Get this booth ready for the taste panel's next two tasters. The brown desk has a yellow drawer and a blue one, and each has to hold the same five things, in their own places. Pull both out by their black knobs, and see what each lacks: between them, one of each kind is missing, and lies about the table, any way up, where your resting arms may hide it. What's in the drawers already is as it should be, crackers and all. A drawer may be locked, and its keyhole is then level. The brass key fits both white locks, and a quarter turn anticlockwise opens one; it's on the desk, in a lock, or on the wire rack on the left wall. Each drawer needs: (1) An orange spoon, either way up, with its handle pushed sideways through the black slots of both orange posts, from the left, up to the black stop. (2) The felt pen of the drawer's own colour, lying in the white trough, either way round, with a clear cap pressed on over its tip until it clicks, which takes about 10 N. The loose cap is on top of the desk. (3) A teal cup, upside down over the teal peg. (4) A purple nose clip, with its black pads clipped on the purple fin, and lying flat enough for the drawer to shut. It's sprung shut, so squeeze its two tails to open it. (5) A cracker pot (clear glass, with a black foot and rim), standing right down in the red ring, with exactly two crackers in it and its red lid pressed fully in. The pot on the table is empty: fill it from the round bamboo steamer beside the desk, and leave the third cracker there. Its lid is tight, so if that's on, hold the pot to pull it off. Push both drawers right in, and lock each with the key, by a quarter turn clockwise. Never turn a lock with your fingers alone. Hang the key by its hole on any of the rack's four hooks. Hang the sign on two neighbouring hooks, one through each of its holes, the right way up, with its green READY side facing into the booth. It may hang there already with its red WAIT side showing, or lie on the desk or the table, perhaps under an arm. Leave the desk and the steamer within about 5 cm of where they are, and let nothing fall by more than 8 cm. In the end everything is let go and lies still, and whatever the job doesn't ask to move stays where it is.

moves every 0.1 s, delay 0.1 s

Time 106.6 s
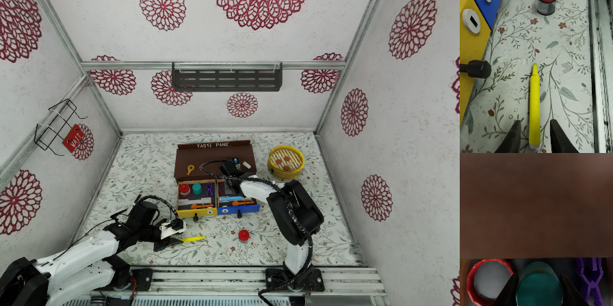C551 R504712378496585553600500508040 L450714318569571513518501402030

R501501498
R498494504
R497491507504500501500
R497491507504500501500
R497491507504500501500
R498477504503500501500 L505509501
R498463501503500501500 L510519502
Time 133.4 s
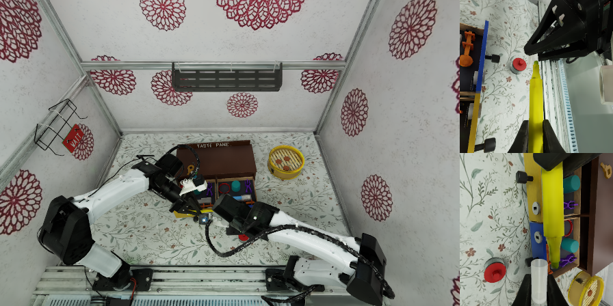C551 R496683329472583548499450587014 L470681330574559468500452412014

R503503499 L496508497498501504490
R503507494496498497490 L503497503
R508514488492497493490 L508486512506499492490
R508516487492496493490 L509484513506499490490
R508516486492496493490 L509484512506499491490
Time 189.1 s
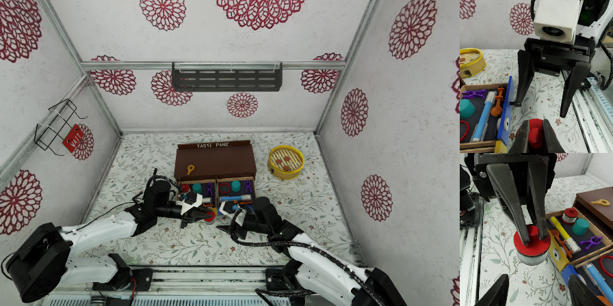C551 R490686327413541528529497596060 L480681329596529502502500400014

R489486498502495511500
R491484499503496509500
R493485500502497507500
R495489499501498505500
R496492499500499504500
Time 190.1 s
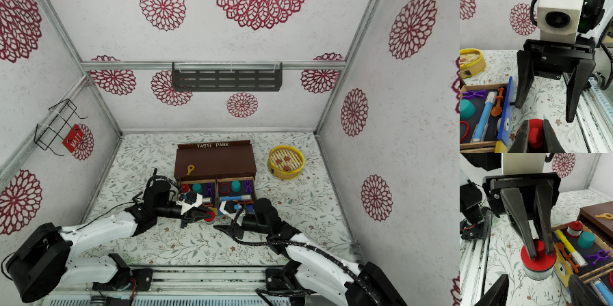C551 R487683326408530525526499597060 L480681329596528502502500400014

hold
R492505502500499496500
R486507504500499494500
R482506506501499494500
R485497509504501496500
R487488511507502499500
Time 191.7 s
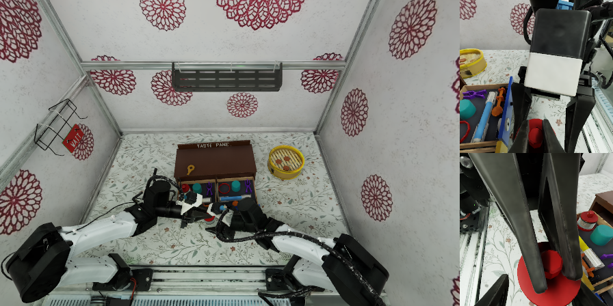C551 R479691327411541521523501597060 L480681329596528502502501400014

R494485507504501502500
R494486507504501502500
R495486507504501502500
R496490506503501501500
R498495503
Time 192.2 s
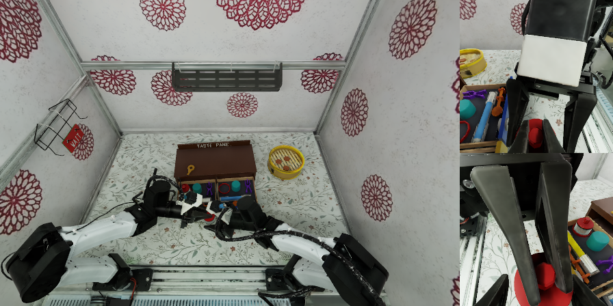C551 R478689328410539522524499597060 L480681329596528502502501400014

R499499501
hold
hold
R500501500500500500471
R500501500500500500471
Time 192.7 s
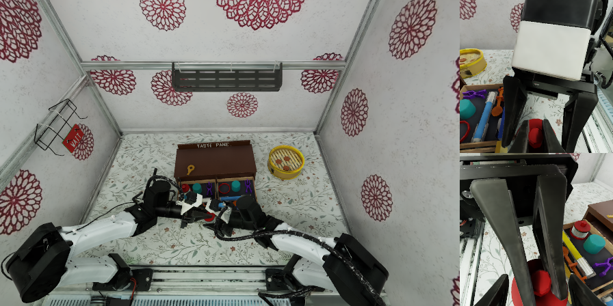C551 R477687329410538524525498597053 L480681329596528502502500400014

R500501500500500500485
R500500500500500500488
R500500500500500500488
R500500500500500500488
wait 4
R500504500 L500496501
R500507500500502500490 L500492501500498500490
R500508500 L500492500
R501510499500504500490 L501488500500497499490
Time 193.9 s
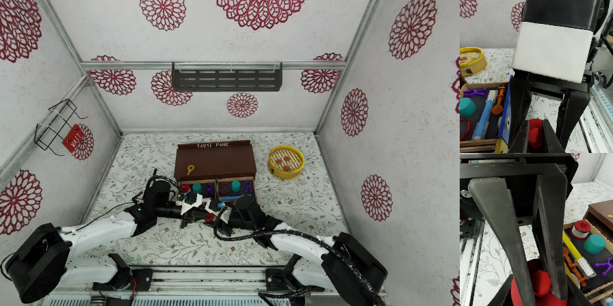C551 R477687330410537524525497597044 L480681329596529504504500400014

R503514499499506500490 L502487500500496499490
R504517498498507499490 L503486499499496499490
R505519498496509499490 L504485499500494498490
R506520499496510498490 L504482500501493497490
R506519499496507497490 L505482501501497496490
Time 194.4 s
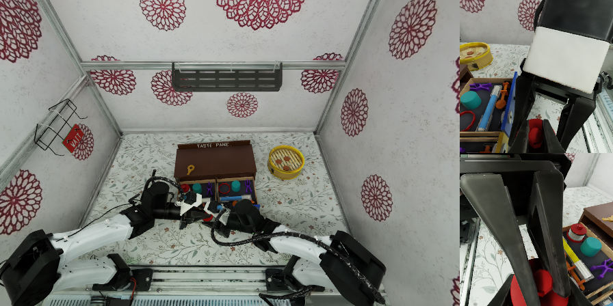C551 R475687329411534530530495595044 L479681329594533510511499401014

R507518500496503497490 L505481502502501495490
R508518500496496496490 L506481501502509494490
R508518499496489496490 L506481500502515494490
R507517497496485496490 L507481498502520494490
R506517495496483495490 L507480494502524494490
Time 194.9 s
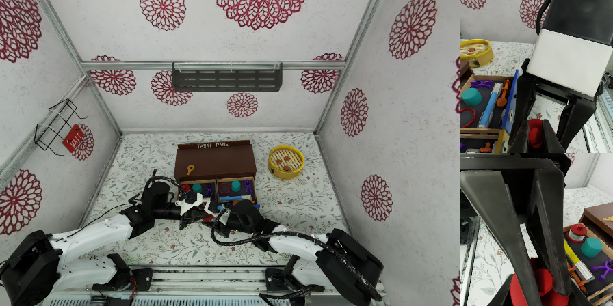C551 R476689330410534528528495596044 L479681330594533508509498400014

R504513491496487496490 L505486492502518496490
R500501491498491500490 L502496493499510499490
R499498492499499501490 L499502494497500500490
R500498495499506501490 L499502498497493500490
R501499497499507501490 L499502499497493500490
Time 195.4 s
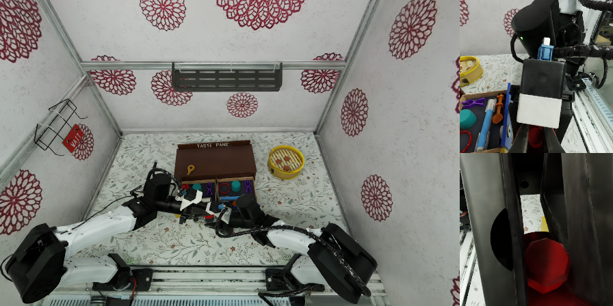C551 R476693330410539519519496598044 L480676329596528497496502400014

R504499499499506501490 L500500502498494500490
R506502501498505501490 L501500505498496500490
R506503500498503501490 L500502504498497501490
R506503498 L500502502
R505503497 L500502501
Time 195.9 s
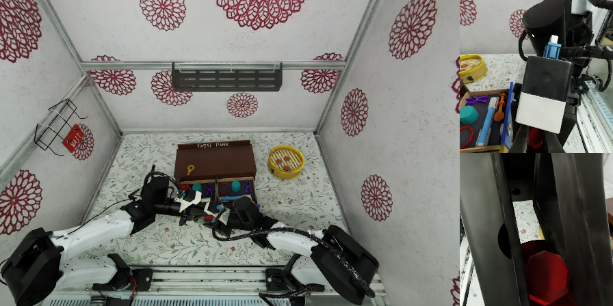C551 R476692330410538523523496597044 L480676329596528502501502400014

R504502498 L500502501
R502499500
R501498501
hold
hold
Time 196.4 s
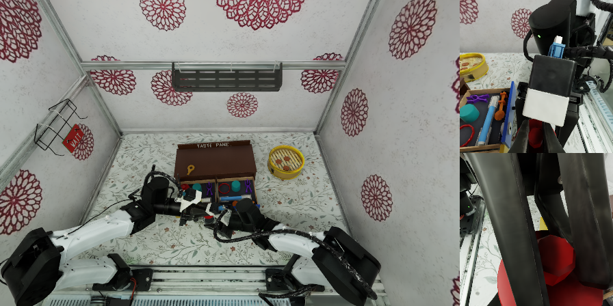C551 R477692329410538523524498597044 L480676329596528502502501400014

hold
hold
hold
hold
hold
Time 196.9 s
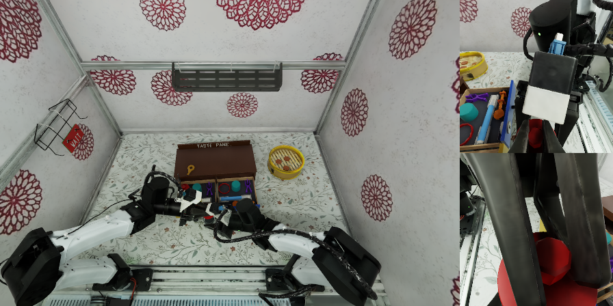C551 R477692329410537523524497597044 L480676329596529502502500400014

hold
R504486503500501500490 L500485495500503500490
R508470507500503500490 L500471490500505500490
R516464516500506500490 L500472480501510499490
R520465524500508500490 L500480469502515498490
R525475527498509498490 L499497460500519499490
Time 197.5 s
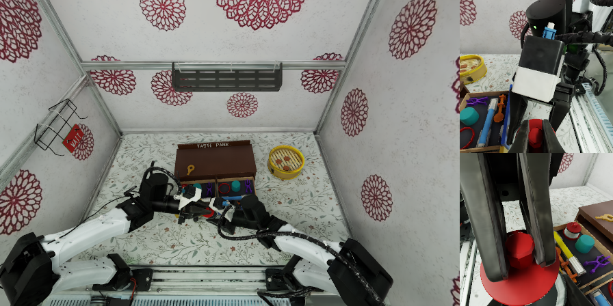C551 R481683333411534530530496595044 L480671327596529499499500400014

R517491516496505496490 L499502469499516500490
R518495516497505497490 L498510474500513499490
R520496519498505498490 L498518477501512499490
R527494528500508500490 L498527476500512499490
R519491521501506500490 L499522481501510498490
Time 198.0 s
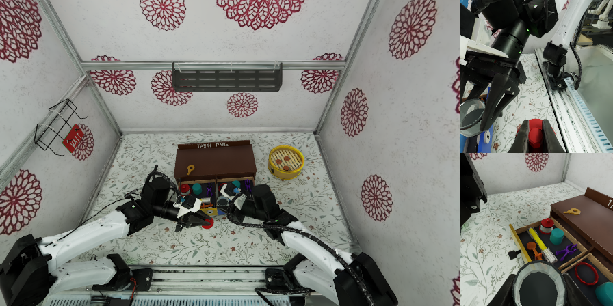C551 R491680343416536541543498590044 L480674318594530485485499401014

R517490520501505501490 L500522488501507497490
R519490522501506501490 L501522493502506496490
R526489530502508501490 L501527494502505496490
R518490523502505500490 L501520495502504497490
R516491523502505500490 L500518495503504496490
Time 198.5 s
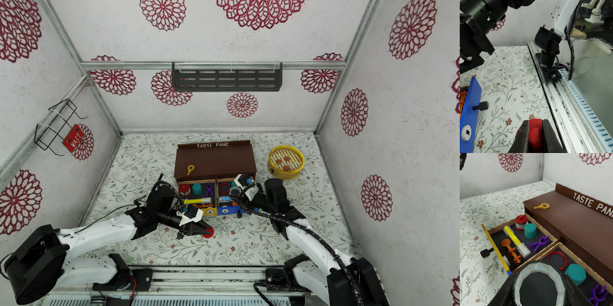C551 R503680353423536553556498583044 L480686315593532480481496402014

R518491526502506501490 L501518496504504495490
R525492533502508501490 L500527495503504496490
R518490527503506501490 L500521494502504497490
R517489527504505501490 L501518495503504496490
R518489529505506502490 L502517496504504495490
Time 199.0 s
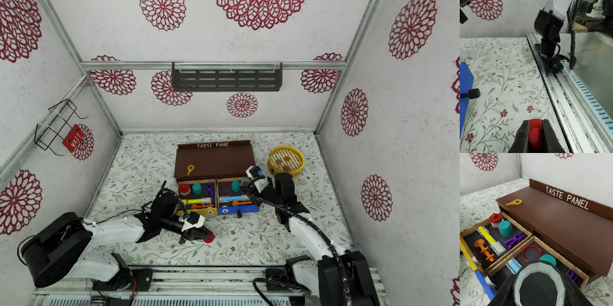C551 R513682362430537561566500575044 L480696315593532480480496402014

R525491536505508502490 L500526494503504496490
R518490528505506501490 L499519493502504496490
R517489528505506501490 L500516494503504495490
R519489531505507501490 L501516496504504494490
R527493538505510502490 L500524494503504495490
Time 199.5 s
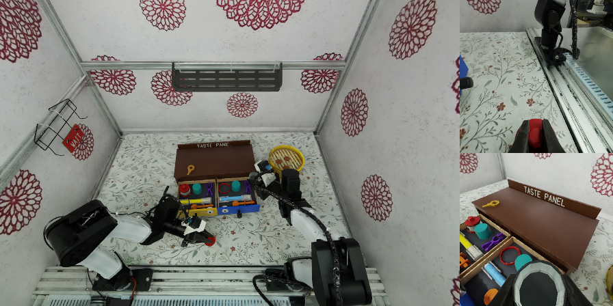C551 R522683371437536569574500567044 L480706315593532480480496402014

R521493530504507502490 L499518493503504496490
R519499529504507501490 L500513494504504495490
R519503530505507501490 L501510495505504494490
R520507532504508501490 L500515494503504496490
R519516528504508501490 L499515493502504496490
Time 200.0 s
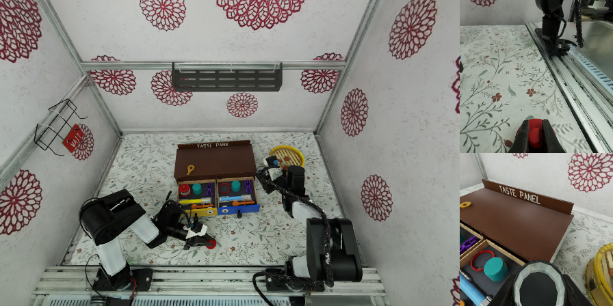C551 R531688380445535576581501559044 L480716315593532479479497402014

R516519525505507501490 L499511494503504496490
R512515520506505500490 L499507494503504496490
R509523514504504500490 L499502494502504496490
R507529510504503500490 L498501494501503498490
R506527508503503500490 L498501494
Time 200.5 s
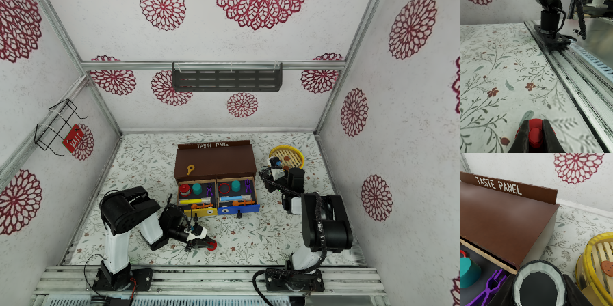C551 R535696386449533579584500554044 L480720314593530479478499402014

R506530506502503500490 L498501494
R506524507504503500490 L498501494
R505525508504503500490 L498501494
R505525506502503500490 L498501494
R504519505503502499490 L498501495
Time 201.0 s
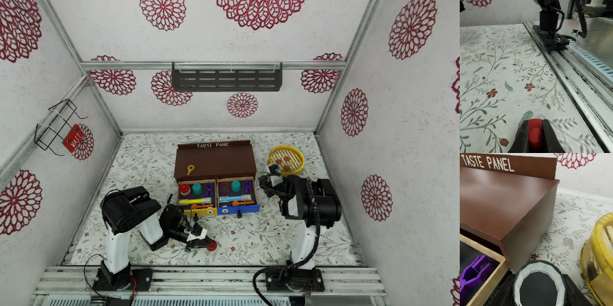C551 R536711388450533580585501553044 L480720314593529478477500403014

R504514505503502499490 L498501497
R504512504502502499490 L499501498
R504511503
R503511503
R503513503
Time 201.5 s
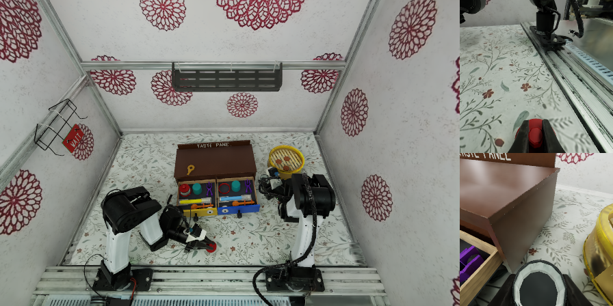C551 R537716388451531581585500552044 L480720313593529477476500403014

R503515502
R503515503
R503511503
R503507504
R503504504
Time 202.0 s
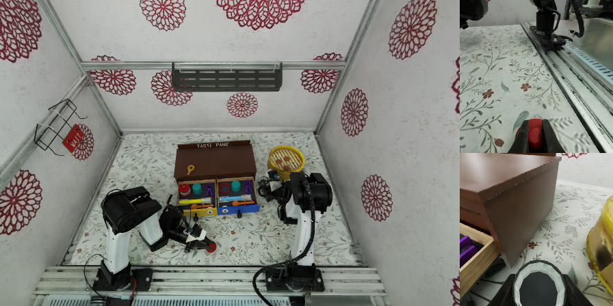C551 R537719388451532581585500552044 L480720313593529477476500403014

R503504504
R503505504
R503505503
R502505503
R502502503
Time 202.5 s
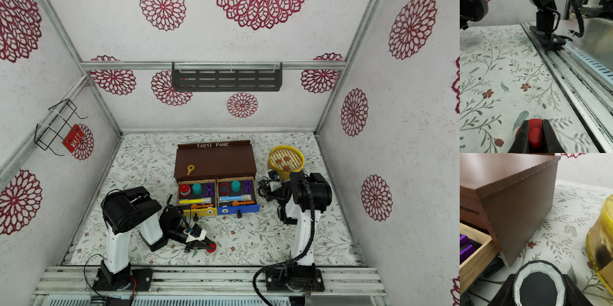C551 R537720388451532581586500551044 L480720313593529477476500403014

R501501503
hold
hold
hold
hold
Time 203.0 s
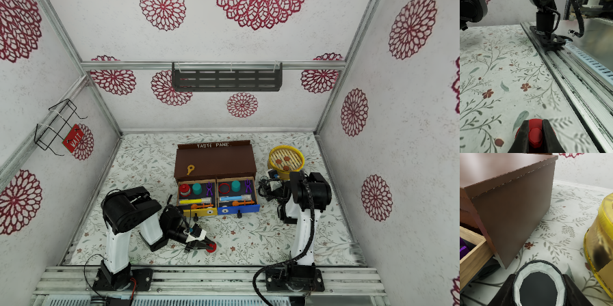C551 R538720389452532582586499551044 L480720313593529477476500403014

R500501500500500500514 L500501501499500500514
R500501500500500500513 L500501501500500500513
R500501500500500500510 L500501501500500500511
hold
hold
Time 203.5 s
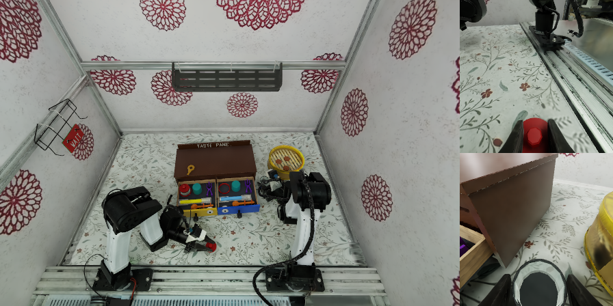C551 R538721389452532582586499551056 L480720313593528476475500403025

hold
R505488491 L493492504
R511476482 L485484506
R513463483497498498500 L481478505
R510455489494496496500 L480475504
R506460494490494495500 L482479499
R504472499483492493500 L487488495498503500500
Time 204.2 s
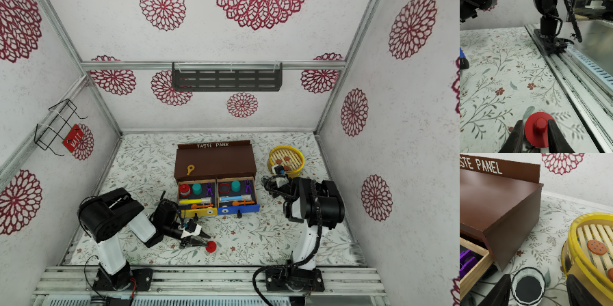C551 R543708387455530584588495548056 L476715316593529479478501402025

R504484502476492492500 L492494494498503500500
R503492500475493492500 L495496494499503499500
R504500499472492491500 L497495496500503498500
R506507499469492489500 L498493498501502497500
R510511504468492487500 L499492499502502497500
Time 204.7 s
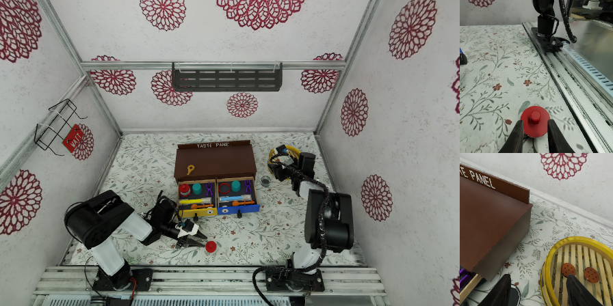C551 R547691397456547576583489555056 L473714315592531477477497403025

R512519505467493485500 L500492499502501497500
R513530500465493485486 L500494500502501498500
R513533497465493484486 L500497500
R512532495467493485493
R509529491470494486500
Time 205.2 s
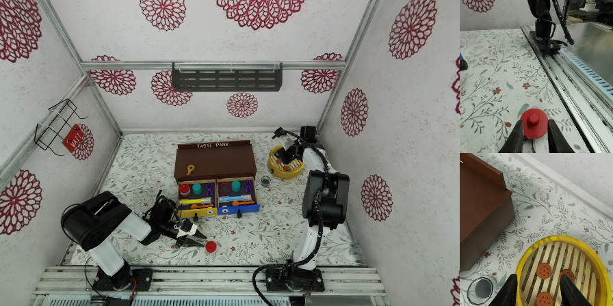C551 R554691411463573557577490563043 L472712314593529476475499403025

R507527487473494489500
R502525483476495491500
R499521483480495493500
R496518482483495495500
R495514484485496496500
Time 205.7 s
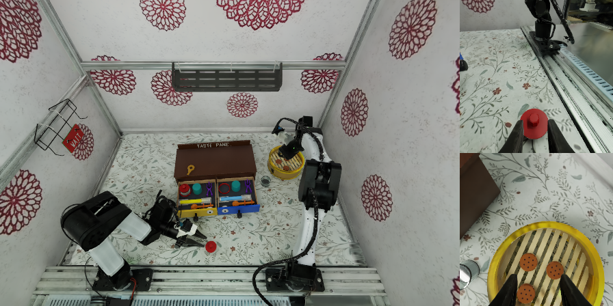C551 R559698415473588540573492567043 L472712314593529476475499403025

R495512486486496497500
R495512487487497497500
R494512487487497498500
R493511485488497498500
R492508484489497499500
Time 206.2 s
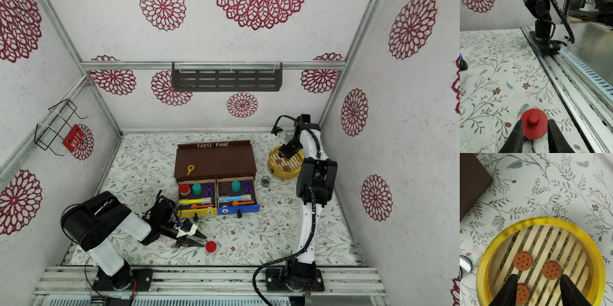C551 R561702417477592533572494569043 L472712314593529476475499403025

R491506483491497500500
R491504483492498501500
R491504484492498501500
R491504485493498501500
R492503486493498501500
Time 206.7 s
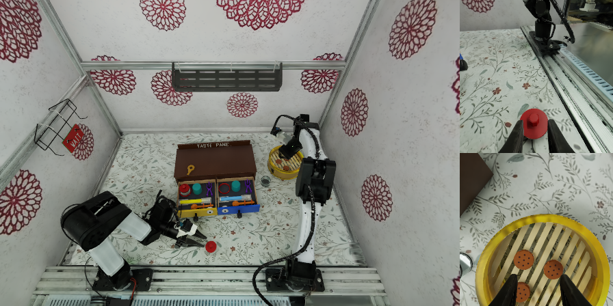C551 R561703416478593530571495570043 L472712314593529476475499403025

R494502490495499501500
R497501493497500501500
R500501497
hold
hold
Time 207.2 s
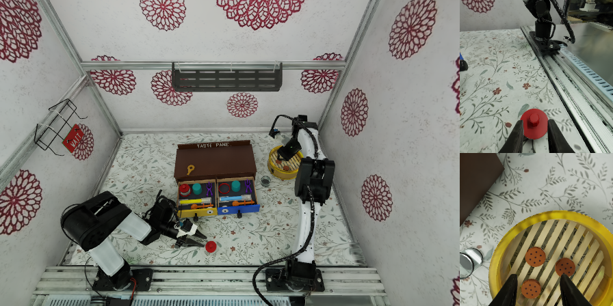C551 R559703413477594524570499571043 L472712314593529476475499403025

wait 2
R498509501
R496516501
R495522502
R495518502
R494514505
R495514505
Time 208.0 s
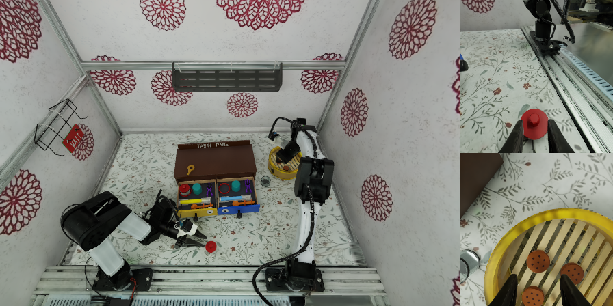C551 R558708412476594524570500572043 L472712314593529476475499403025

R495515504
R496515502
R496516502
R497516502
R497516502
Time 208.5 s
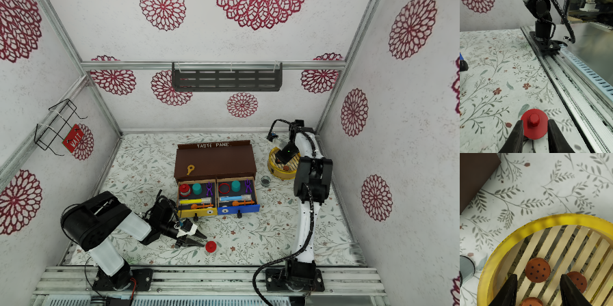C551 R558710413476594525570499572043 L472712314593529476475499403025

R496514501
R497512501
R497509501
R497508500
R498507500
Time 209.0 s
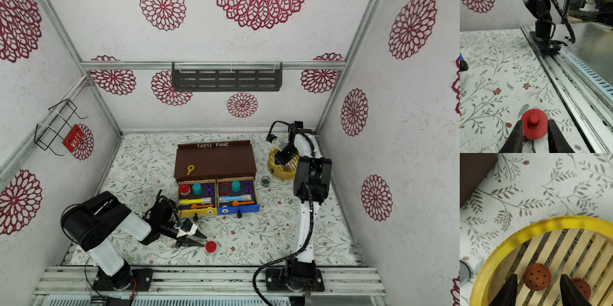C551 R557712414476594525570499572043 L472712314593529476475499403025

R498508500
R498506500
R498505499
R499502499
hold
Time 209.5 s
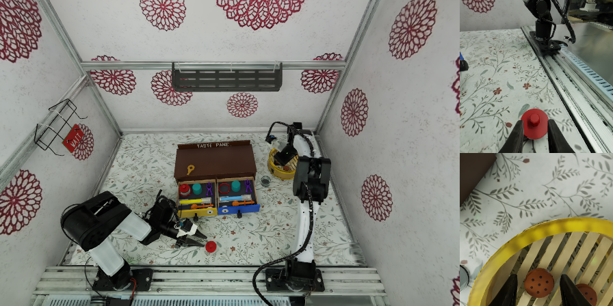C551 R557714414476594525570499571043 L472712315593529476475499403025

hold
R500501500500499499476
R500501500500499499476
R501501500499499499487
R502500499499500499491
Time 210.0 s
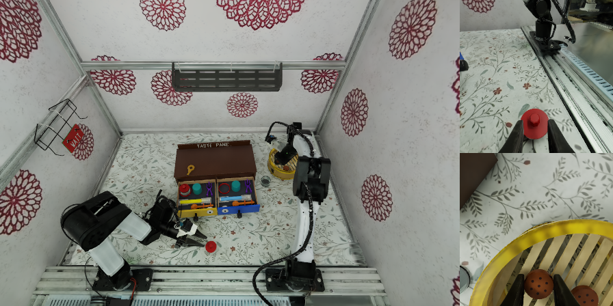C551 R556714414476594525570500571028 L472712315593529476475499403025

R502500499499499499491
R502500499499499499491
R502486499
R502471499
R498452494
R493436489
R486441476
